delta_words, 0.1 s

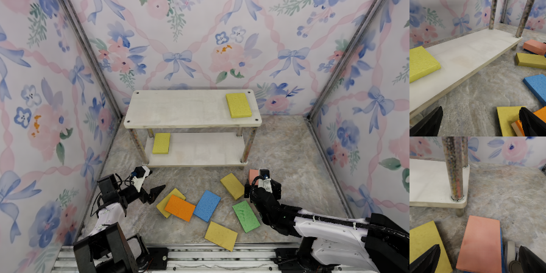R 234 767 378, 5 41 91, 100 -10 -1, 91. L -201 754 379, 69 29 67, 70 -3 -71, 91. Camera 872, 0 78 63, 100 0 0

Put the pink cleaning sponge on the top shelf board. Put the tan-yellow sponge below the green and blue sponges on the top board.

R right 11 down 11 near 7 tipnear 1 cw 6 tipleft 5 open 1 L right 72 down 32 near 65 tipnear 5 cw 21 tipleft 7 open 1
